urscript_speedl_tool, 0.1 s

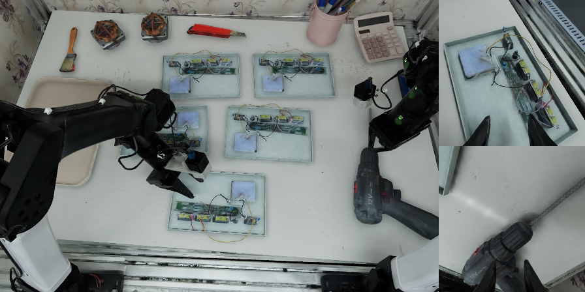R 339 624 292, -7 100 -6, 87 9 48, 30. L -65 665 210, 62 66 -43, -46 -14 -88, 39. Camera 718, -1 91 42, 100 1 0

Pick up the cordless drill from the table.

speedl(in_tool([-0.079, -0.042, 0.005, -0.08, -0.04, -0.73]), a=5) # right
rq_move(175) # right
speedl(in_tool([0.000, 0.000, 0.000, 0.00, 0.00, 0.00]), a=5) # left
rq_move(149) # left
